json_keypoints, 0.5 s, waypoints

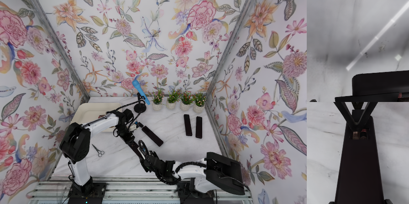R 167 -4 80, 60 57 -56, 70 -72 1, 47. L 272 105 72, -16 -17 -97, -70 -68 23, 77. Camera -112 -68 870, 68 0 -73, 0 -100 0
{"right": {"points": [94.9, -73.4, 146.3, 143.7, 19.6, 79.3, 190.2, -28.4, 80.0]}, "left": {"points": [291.2, 125.5, 188.3, 238.2, 72.7, 82.8, 305.7, 138.2, 60.4]}}

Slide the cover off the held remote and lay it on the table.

{"right": {"points": [95.0, -73.4, 146.4, 158.9, 3.8, 79.5, 174.3, -12.0, 79.7]}, "left": {"points": [292.3, 125.1, 186.6, 246.0, 78.6, 78.7, 301.2, 132.1, 60.8]}}
